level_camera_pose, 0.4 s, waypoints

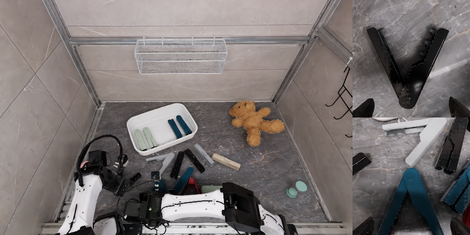R -77 803 250, -3 77 64, 100 -2 8, 89. L -259 804 294, 11 96 24, 92 0 -40, 87. Camera 879, 0 77 64, 100 1 0
R481701313497577564600498508089 L435701324511596524592500460087

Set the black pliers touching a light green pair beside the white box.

R481701313497577563600498507089 L435707329510596524592500460088
